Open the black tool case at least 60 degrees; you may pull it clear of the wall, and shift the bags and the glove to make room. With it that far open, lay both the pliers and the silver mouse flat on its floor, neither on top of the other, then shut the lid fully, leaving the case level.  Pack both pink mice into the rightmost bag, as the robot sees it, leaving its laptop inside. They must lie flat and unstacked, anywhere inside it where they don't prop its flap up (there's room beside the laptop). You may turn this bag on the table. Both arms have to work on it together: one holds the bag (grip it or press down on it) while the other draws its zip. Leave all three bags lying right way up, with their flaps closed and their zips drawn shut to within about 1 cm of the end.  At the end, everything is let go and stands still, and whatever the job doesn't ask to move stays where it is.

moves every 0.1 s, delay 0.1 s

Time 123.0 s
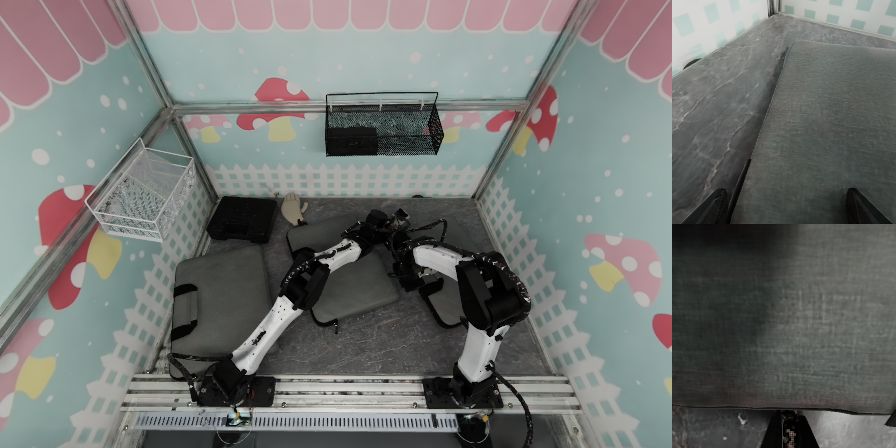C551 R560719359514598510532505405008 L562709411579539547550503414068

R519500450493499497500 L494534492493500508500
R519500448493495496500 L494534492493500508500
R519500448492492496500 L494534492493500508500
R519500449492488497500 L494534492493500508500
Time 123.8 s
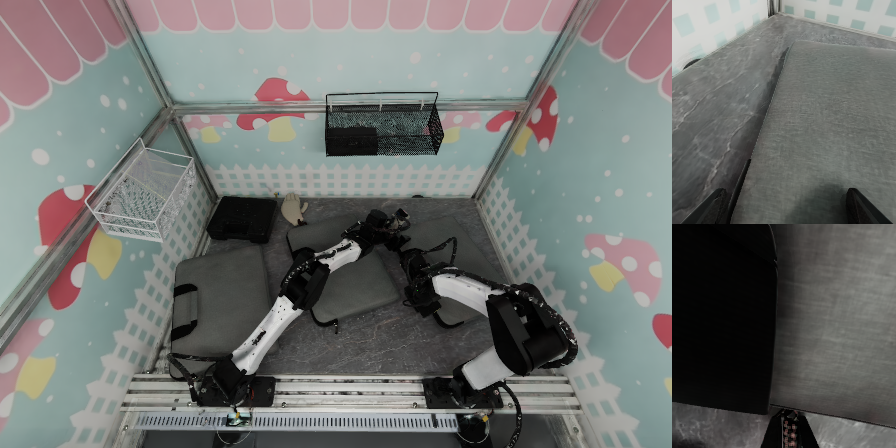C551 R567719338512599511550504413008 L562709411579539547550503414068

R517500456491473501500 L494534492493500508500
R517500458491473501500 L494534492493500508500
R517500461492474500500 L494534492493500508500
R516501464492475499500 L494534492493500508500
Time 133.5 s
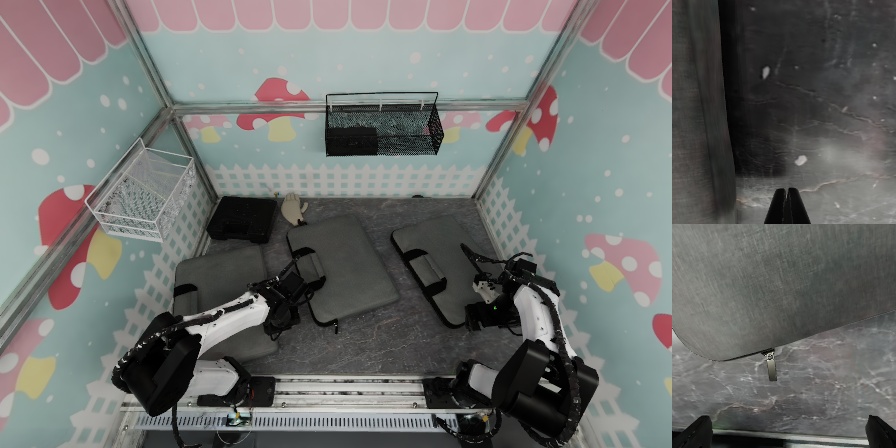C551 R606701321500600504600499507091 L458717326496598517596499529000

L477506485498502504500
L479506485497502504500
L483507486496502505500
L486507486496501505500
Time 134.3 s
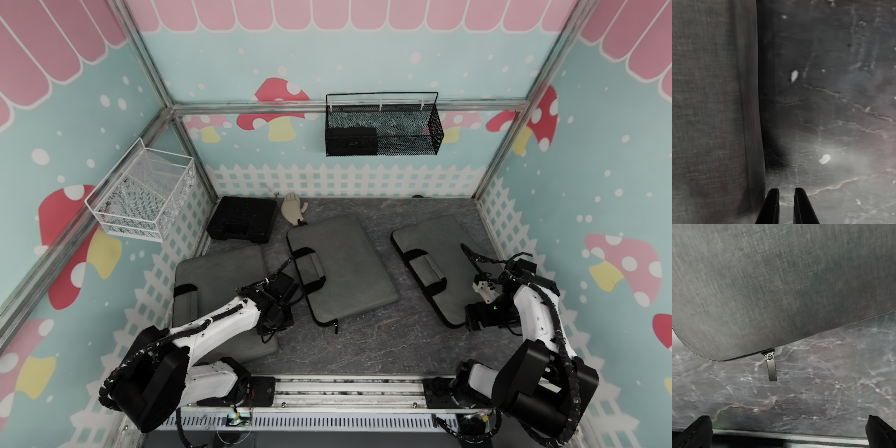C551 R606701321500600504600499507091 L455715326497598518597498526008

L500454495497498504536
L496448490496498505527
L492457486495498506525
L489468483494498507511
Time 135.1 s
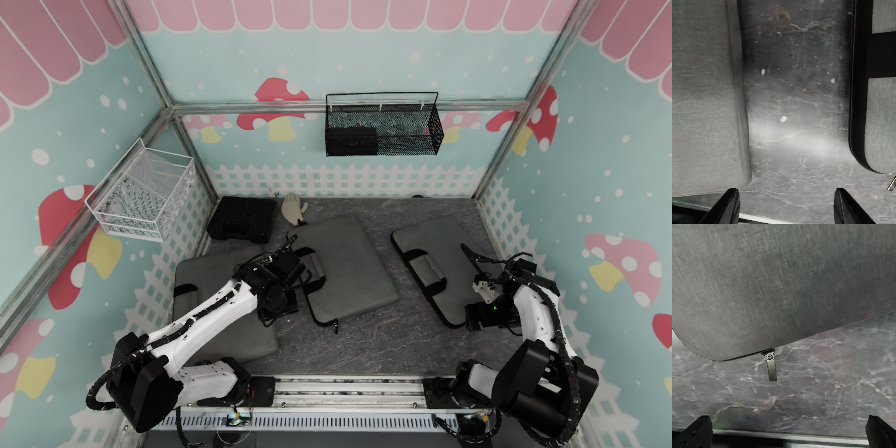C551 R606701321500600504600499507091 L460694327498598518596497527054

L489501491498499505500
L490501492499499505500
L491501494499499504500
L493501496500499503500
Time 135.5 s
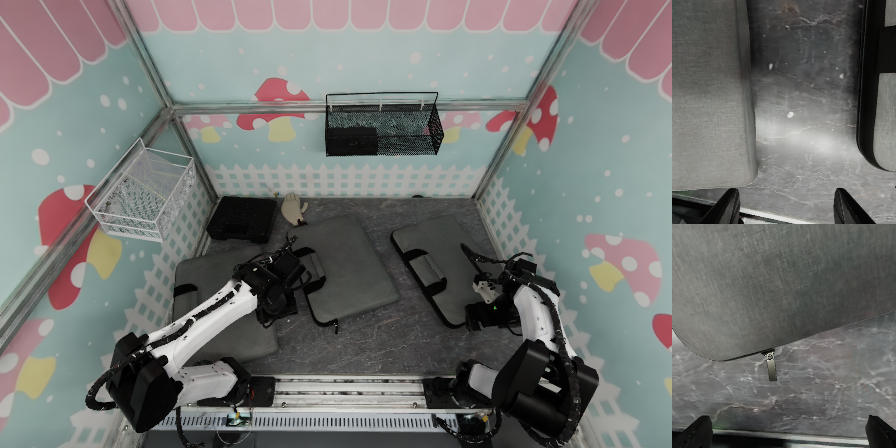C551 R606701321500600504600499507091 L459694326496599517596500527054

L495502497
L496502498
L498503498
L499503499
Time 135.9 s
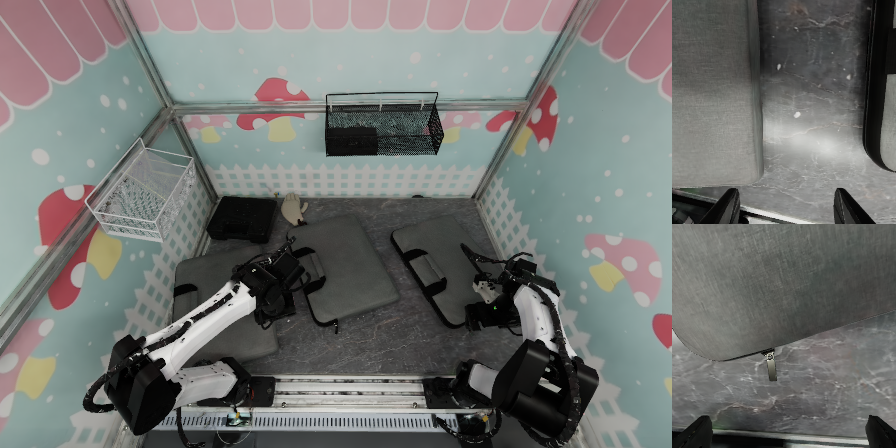C551 R606701321500600504600499507091 L457693325494598517596501528054

L500502499
hold
hold
L501510500499500500484
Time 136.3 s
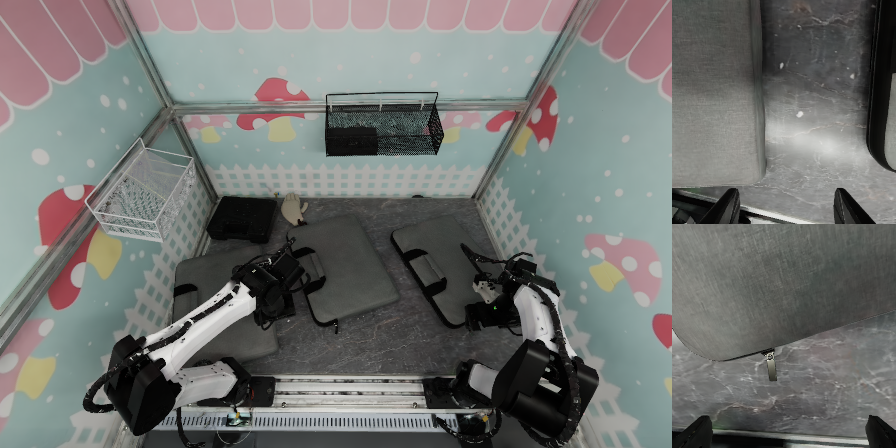C551 R606701321500600504600499507091 L457694325493598517596502528054

L502519501500500500484
L503531502500500500464
L506538505501500499473
L507541507502500498474
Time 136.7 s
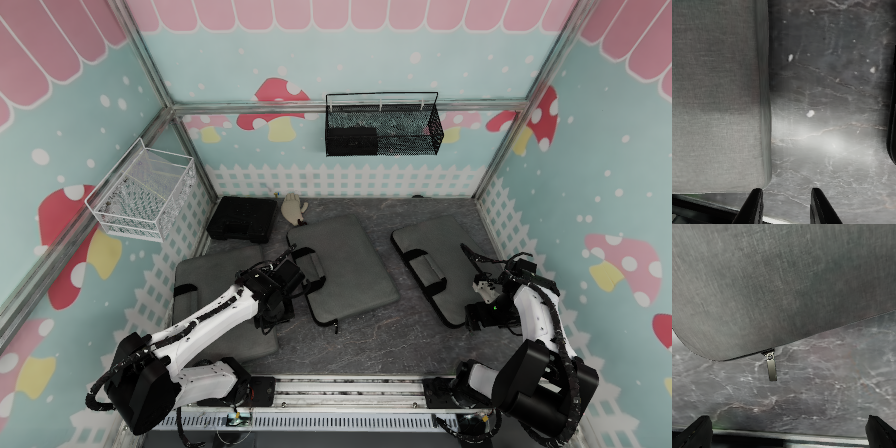C551 R606701321500600504600499507091 L456700323491599514596505528020

L508541509503500498487
L506536510504500497500
L505531510504500496500
L499519509505500496500
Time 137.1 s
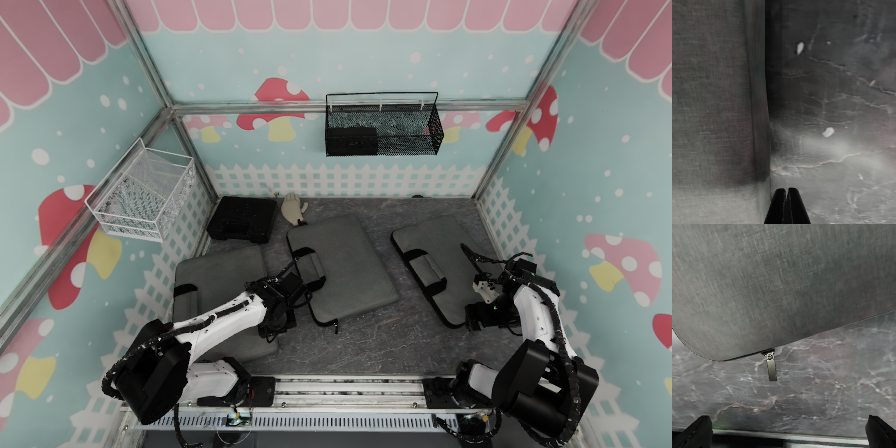C551 R606701321500600504600499507091 L455714322490599513596506527000

L495509507504500497500
L491502506503501497500
L489499503503501497500
L488499501502502498500
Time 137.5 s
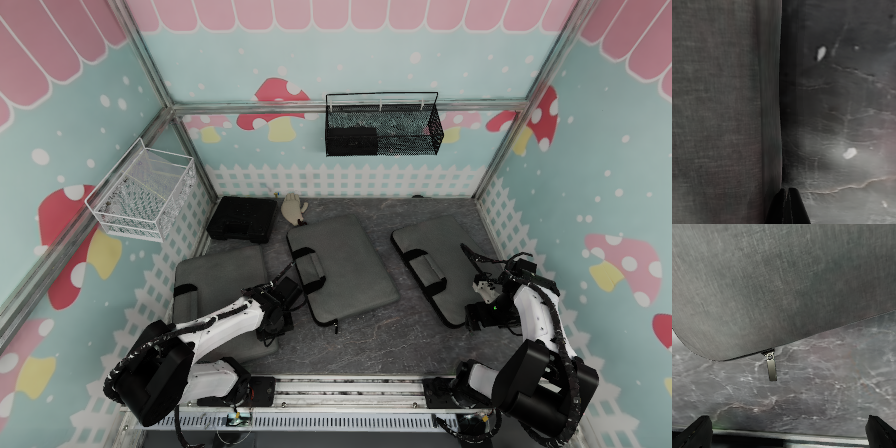C551 R606701321500600504600499507091 L452718323491598515596504529000

L485500496
L482501494498503501500
L481502492498503502500
L482502491497503502500
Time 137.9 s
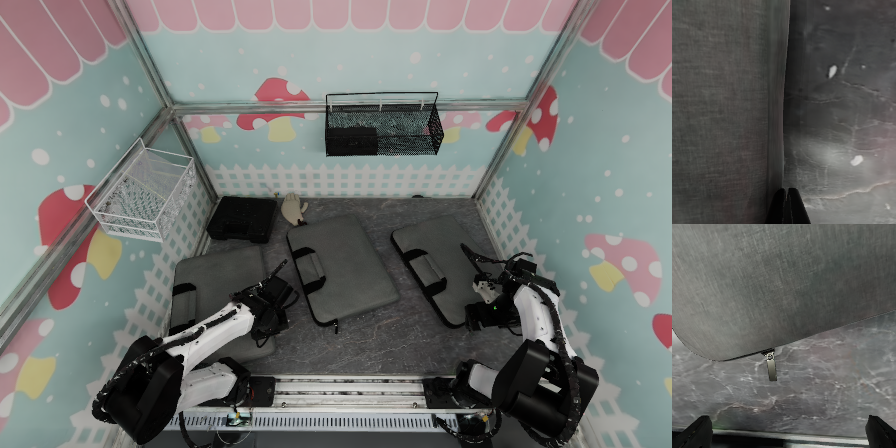C551 R606701321500600504600499507091 L449717323495598519596499530000

L484503490497503503500
L487503491496502503500
L490503491496502503500
L491504492496501504500
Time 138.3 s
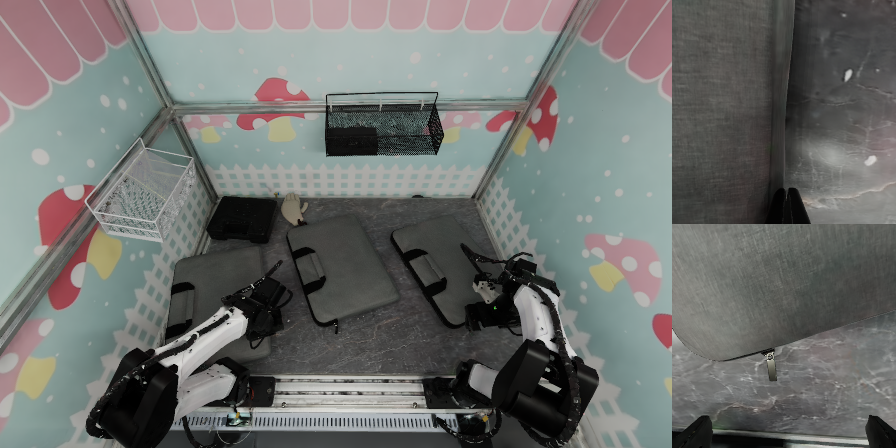C551 R606701321500600504600499507091 L447717323496598520596498528000

L492504492496501504500
L492504492496501504500
L492504492496501503500
L497501494496501503500
L503499495496500503500
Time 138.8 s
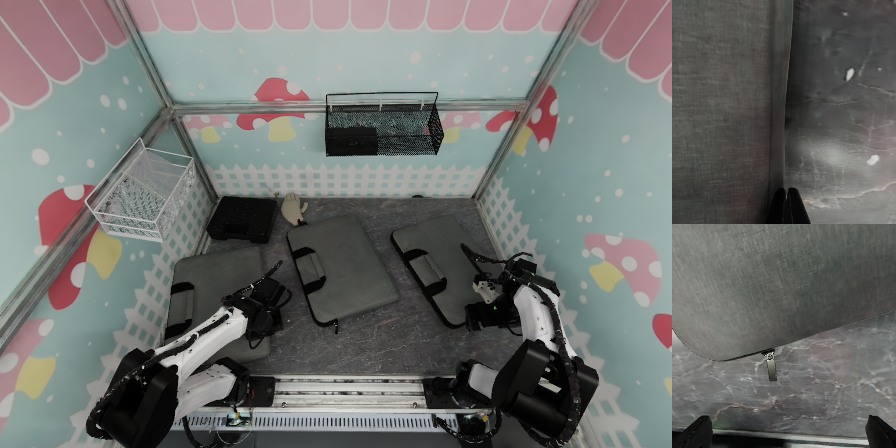C551 R606701321500600504600499507091 L447717323496598520596498528000

L511493499497500502514
L517486505499500501506
L517467510502498499521
L515454512503497498516
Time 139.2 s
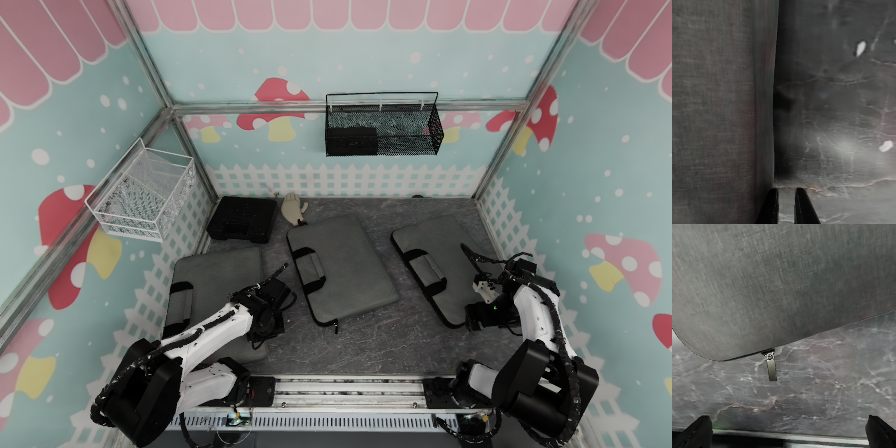C551 R606701321500600504600499507091 L447717320491599513597505525010

L514443512504497497534
L512440509504498497523
L509450504502498497521
L507462501501498497510
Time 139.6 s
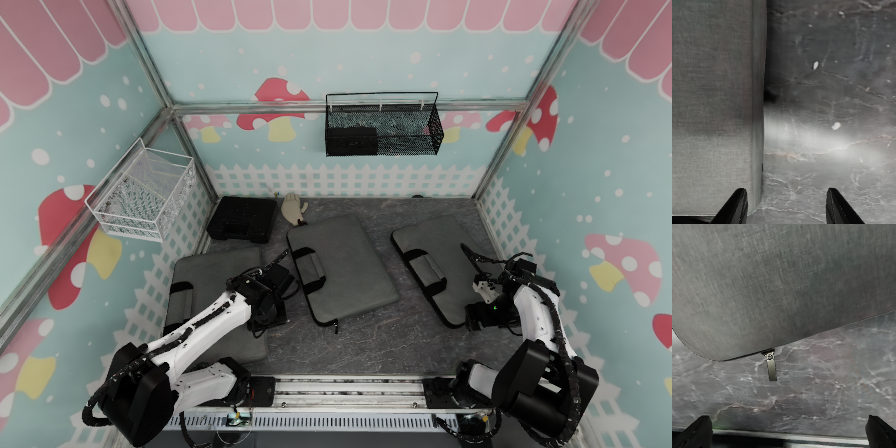C551 R606701321500600504600499507091 L450701323491598515596505526047

L506477501501498497505
L507486502502499497500
L509489505503499496500
L511489508505499495500
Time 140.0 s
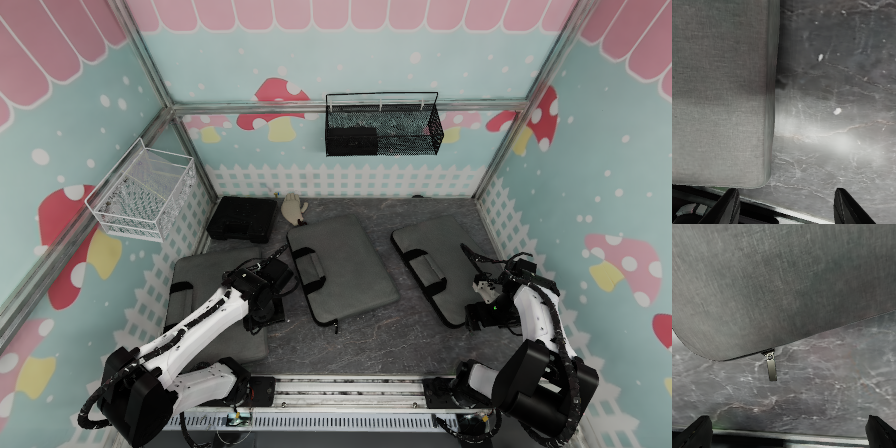C551 R606701321500600504600499507091 L449696321489599512596508527054

L512489510506499495500
L512489511506499494500
L511491511505499495500
L508494508504499496500
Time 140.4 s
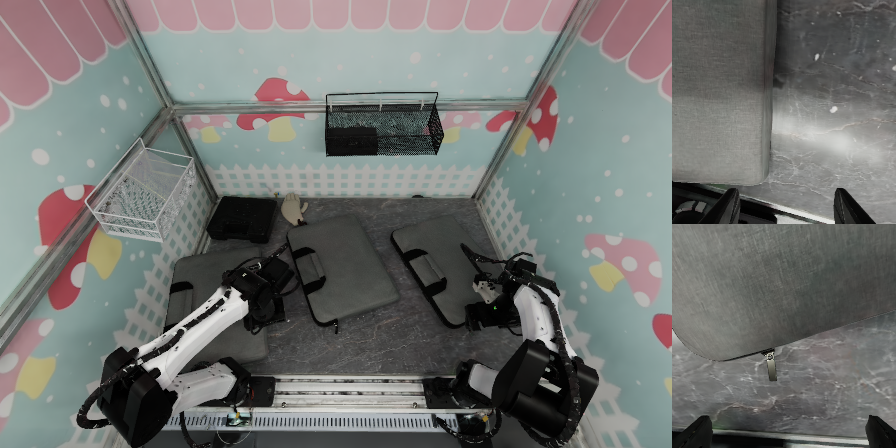C551 R606701321500600504600499507091 L450695322490599513596506527054

L506497505502500497500
L504499502
L503500501
L502500500
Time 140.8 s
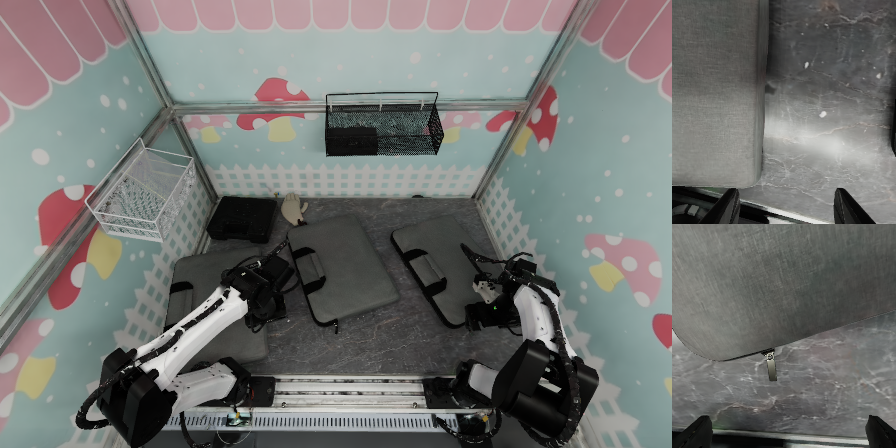C551 R606701321500600504600499507091 L451694323492598516596504528054

hold
hold
hold
hold
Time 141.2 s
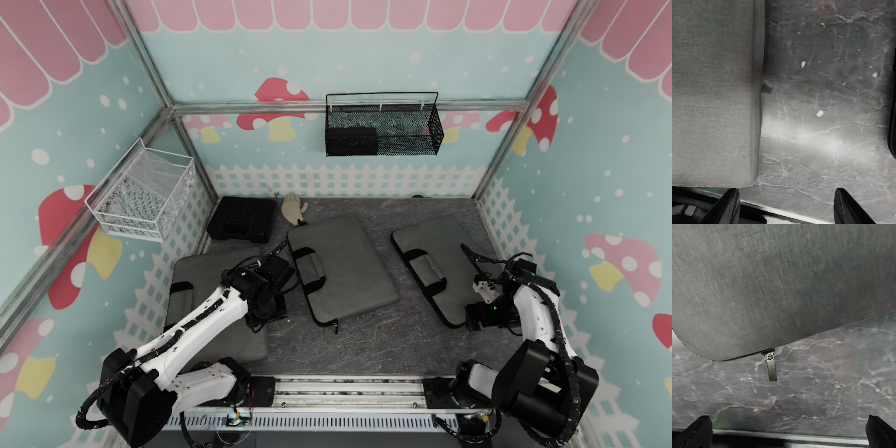C551 R606701321500600504600499507091 L452694323493598516596503528054

hold
hold
hold
hold
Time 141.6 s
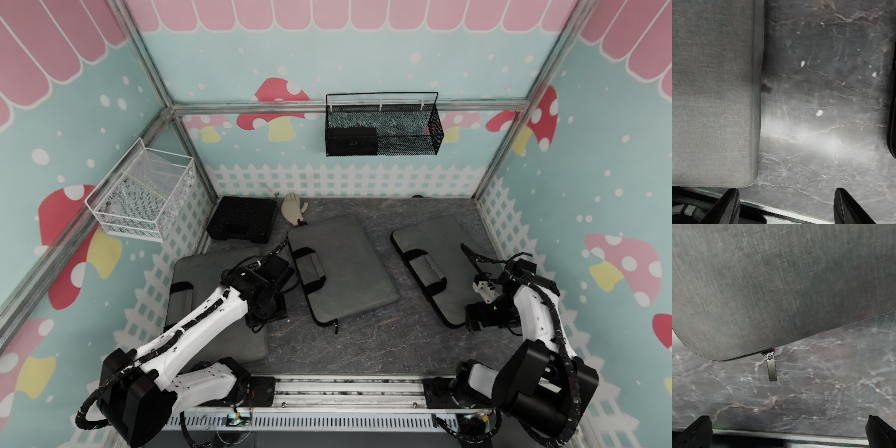C551 R606701321500600504600499507091 L452694323493598516596503528054

hold
hold
hold
hold
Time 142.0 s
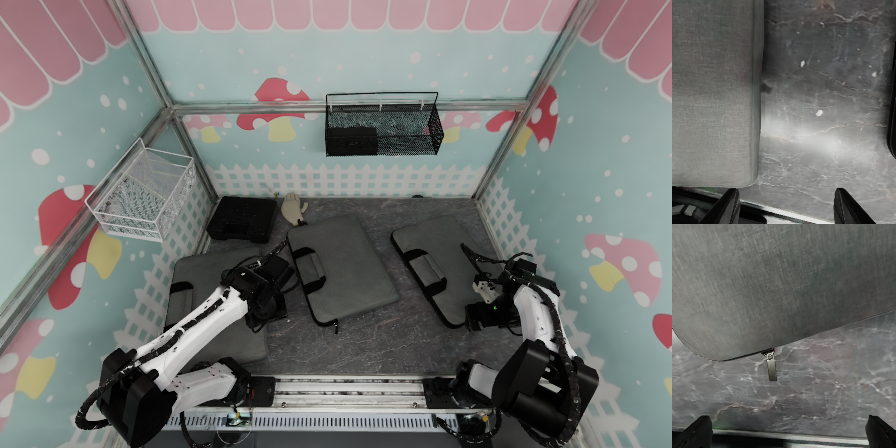C551 R606701321500600504600499507091 L452694323493598516596503528054

hold
hold
hold
hold
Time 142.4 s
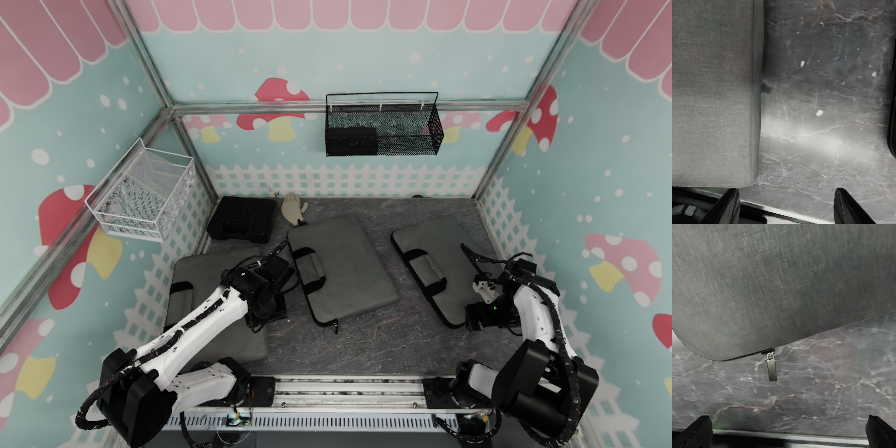C551 R606701321500600504600499507091 L452694323493598516596503528054

done
